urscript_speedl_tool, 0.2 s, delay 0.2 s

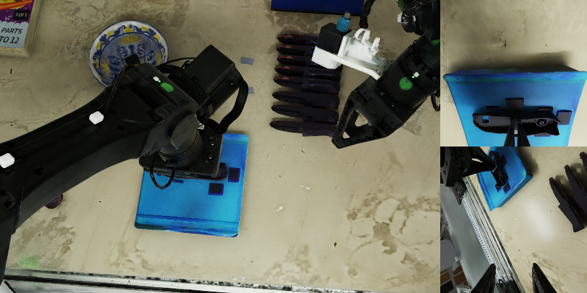R 135 721 251, -56 76 -33, 51 63 58, 39. L -74 809 235, 7 100 0, 99 -7 -16, 0. Camera 860, -4 95 31, 100 4 0

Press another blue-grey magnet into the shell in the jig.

speedl(in_tool([0.000, 0.000, 0.000, 0.00, 0.00, 0.00]), a=5) # right
rq_move(149) # right
speedl(in_tool([-0.006, -0.003, 0.025, 0.00, 0.00, 0.00]), a=5) # left
rq_move(255) # left
